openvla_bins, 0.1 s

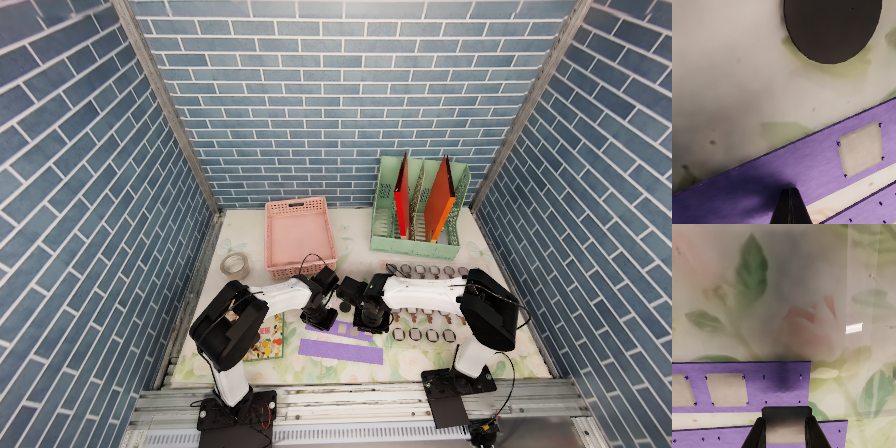R 102 326 846, 0 67 75, 98 13 -12, 23. L -32 330 877, 24 69 68, 85 18 -49, 0. Camera 891, 1 -66 -75

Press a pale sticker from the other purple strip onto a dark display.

125 124 130 128 127 126 52 124 123 124 128 128 131 0
